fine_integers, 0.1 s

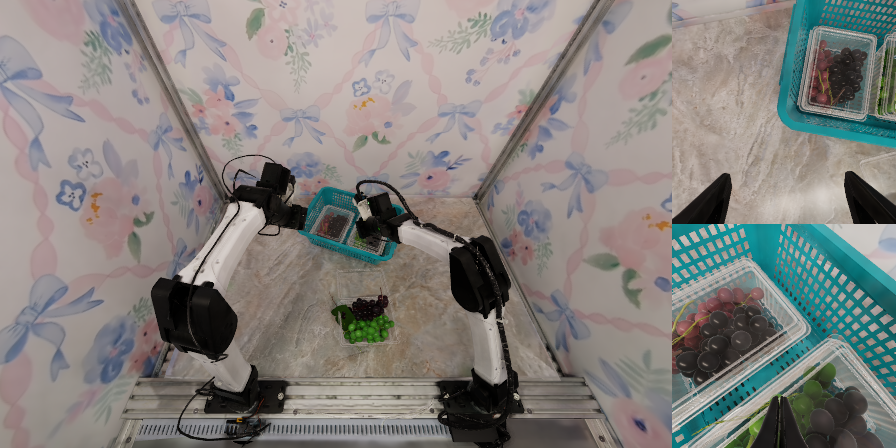R 522 -18 91, 61 36 -71, 51 -86 0, 0. L 434 215 222, 51 -10 -86, -18 -98 0, 79. Camera -49 74 797, 63 0 -78, 0 -100 0
52248,-1849,9125,-26358,-7267,-10854,0,43424,21506,22184,29642,-2724,8231,7911

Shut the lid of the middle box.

51293,-1973,8330,-26793,-7278,-10160,0,42896,21784,21702,29901,-2779,7908,7970
